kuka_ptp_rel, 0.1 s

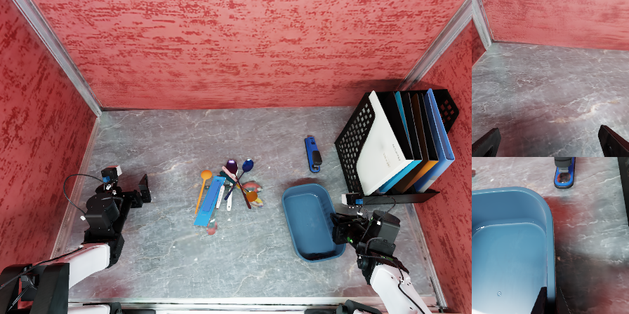R joints -18 69 18 3 -27 -14, 287 -322 58, 71 22 -67, 18 -97 -13, 5. L joints 3 88 20 48 2 -5, 389 313 107, 94 0 -34, 3 -100 8, 90. Camera 51 -7 871, 48 -1 -88, 0 -100 1

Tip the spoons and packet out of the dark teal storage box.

R: PTP_REL {A1 -0.04, A2 0.06, A3 -0.02, A4 0.05, A5 -0.04, A6 -0.03}
R: GRIP(0.0)
